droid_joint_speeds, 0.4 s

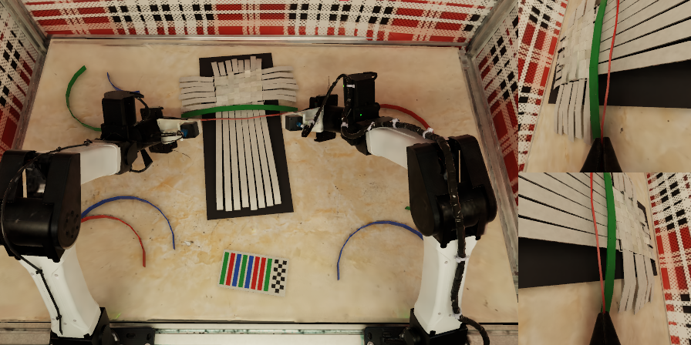R joints 12 127 78 7 -34 -79, 511 -96 37, 48 67 -56, 76 0 65, 1. L joints -4 119 62 16 31 77, 489 180 36, 60 -58 -55, -74 -14 -66, 1. Camera -2 8 859, 40 -1 -92, -1 -100 1

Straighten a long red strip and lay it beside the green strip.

[0.00, 0.01, 0.00, 0.01, 0.00, 0.00, 1.00, 0.00, 0.01, 0.00, 0.00, -0.01, 0.00, 1.00]
